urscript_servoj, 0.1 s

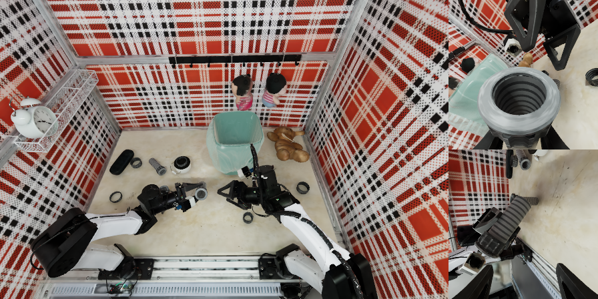R joints 24 59 38 -18 -47 53, 211 -79 193, 20 88 -43, 1 -44 -90, 72. L joints -37 79 19 57 31 48, 243 16 181, 38 -92 -5, -65 -23 -72, 36. Camera -129 -86 890, 63 1 -78, 0 -100 -2
servoj([0.4141, 1.0250, 0.6591, -0.3120, -0.8204, 0.9267]) # right
rq_move(64) # right
servoj([-0.6374, 1.3823, 0.3343, 0.9919, 0.5423, 0.8414]) # left
rq_move(160) # left

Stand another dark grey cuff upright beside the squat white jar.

servoj([0.4245, 1.0331, 0.5441, 0.0875, -0.9963, 1.2311]) # right
servoj([-0.5690, 1.2998, 0.3511, 0.9011, 0.7147, 1.0868]) # left
rq_move(255) # left
